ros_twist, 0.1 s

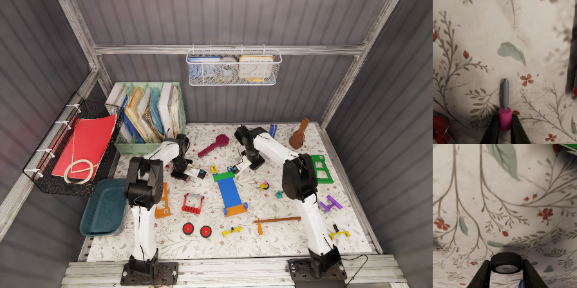R 442 -128 36, 9 -19 -98, 87 49 -2, 33. L 390 201 15, -5 -13 -99, -93 37 0, 11. Camera -107 67 894, 63 -1 -78, -2 -100 0

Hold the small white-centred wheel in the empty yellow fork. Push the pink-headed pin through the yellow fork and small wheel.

right_twist: {linear: {x: -0.006, y: 0.133, z: 0.031}, angular: {x: 0.71, y: 0.22, z: -0.07}}
right_gripper: {position: 0.000}
left_twist: {linear: {x: 0.014, y: 0.000, z: 0.025}, angular: {x: 0.01, y: -0.06, z: 0.02}}
left_gripper: {position: 0.000}
